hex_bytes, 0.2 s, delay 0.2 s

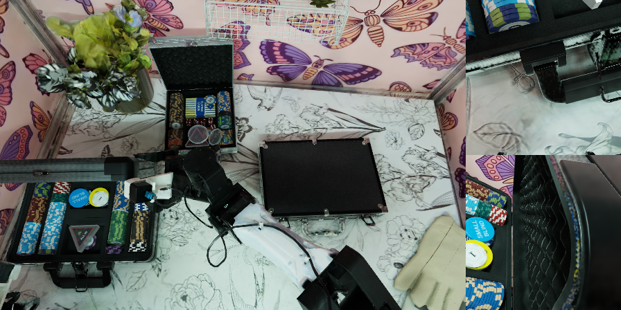R -204 594 232, -94 21 27, 11 -57 81, 78. L -436 683 -13, 11 88 46, 97 0 -23, 45. Camera 775, -1 91 42, 100 1 0

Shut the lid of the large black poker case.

83272281C85788464E31F800800800800800800898
